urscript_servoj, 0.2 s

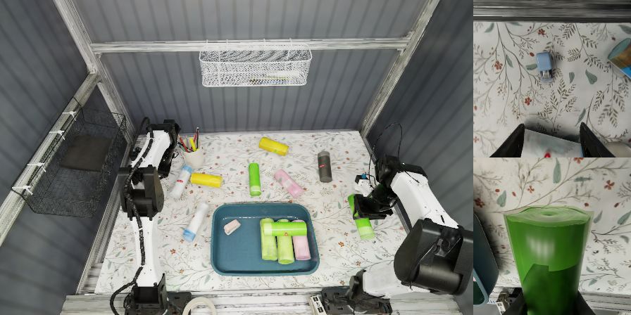R joints -17 85 65 -72 -5 -15, 230 -358 127, -1 10 -99, -3 -99 -10, 34. L joints -3 133 120 -77 -25 -92, 457 366 101, 1 42 -91, 100 0 2, 56. Camera -123 50 893, 63 0 -78, -2 -100 -2
servoj([-0.2999, 1.4773, 1.1289, -1.2588, -0.0816, -0.2682]) # right
rq_move(167) # right
servoj([-0.0447, 2.3181, 2.0928, -1.3356, -0.4365, -1.5994]) # left
rq_move(109) # left

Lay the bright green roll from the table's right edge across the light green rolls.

servoj([-0.1535, 1.4021, 1.1115, -1.2908, -0.0667, -0.3495]) # right
rq_move(197) # right
servoj([-0.0085, 2.3411, 2.1161, -1.3529, -0.4652, -1.6188]) # left
rq_move(113) # left
